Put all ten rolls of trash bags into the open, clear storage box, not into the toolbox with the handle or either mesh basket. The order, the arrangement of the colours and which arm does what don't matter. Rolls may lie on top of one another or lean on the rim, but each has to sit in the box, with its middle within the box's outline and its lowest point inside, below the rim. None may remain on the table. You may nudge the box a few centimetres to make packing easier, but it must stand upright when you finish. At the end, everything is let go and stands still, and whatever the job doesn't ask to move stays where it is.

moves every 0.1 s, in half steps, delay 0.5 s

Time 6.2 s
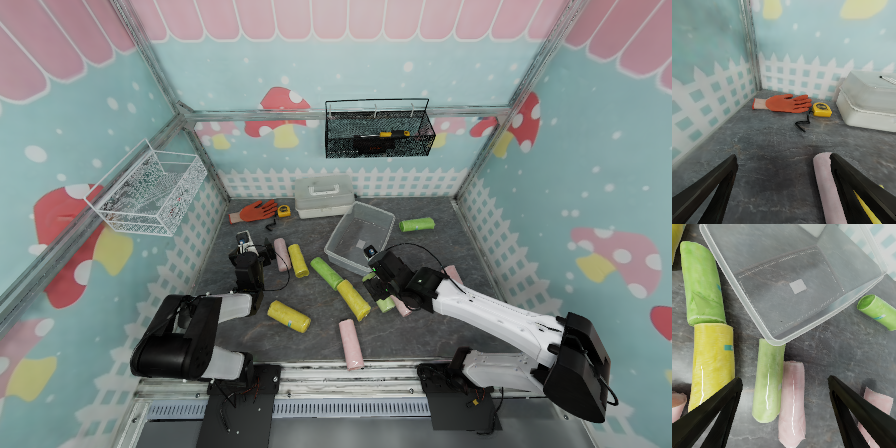C552 R538671329488582556581475554090 L427669363470526592595495532094

R476514473487498495500
R482518482491500496500
R484514487494500498500
R483508489
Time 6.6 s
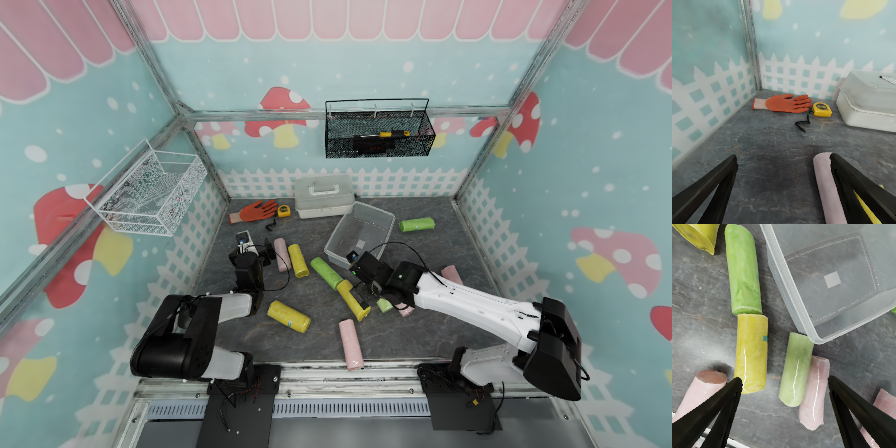C552 R527671321487590542575481563090 L427669363470526592595495532094

R481506492
R479506494497502501500
R481508494
R481506494
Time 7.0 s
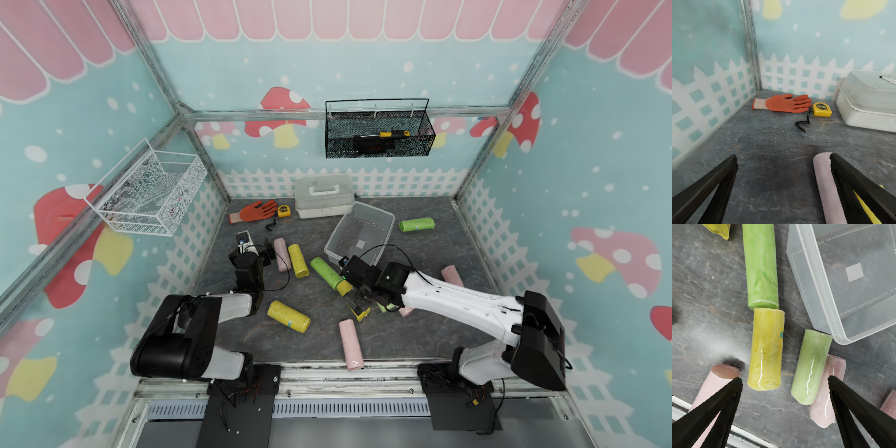C552 R524674317489592536573483566090 L427669363470526592595495532094

R484498498
R487494499
R489494500
R489494500
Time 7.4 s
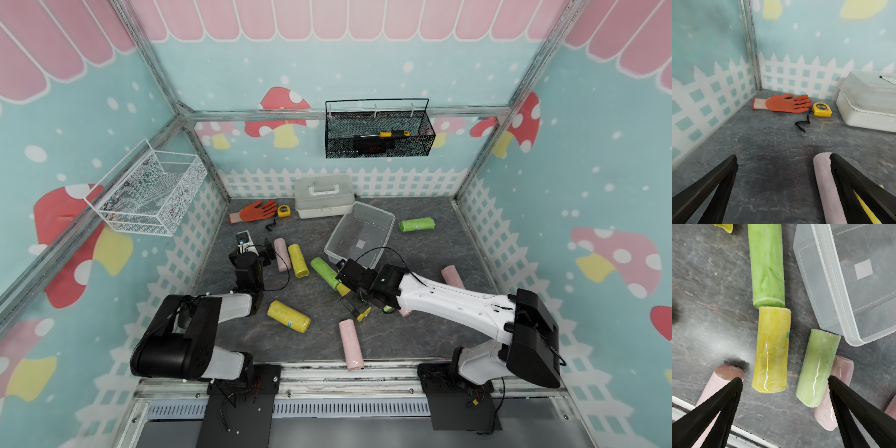C552 R522677316489593535573483566090 L427669363470526592595495532094

R491494501
R494494500
R496496498
hold
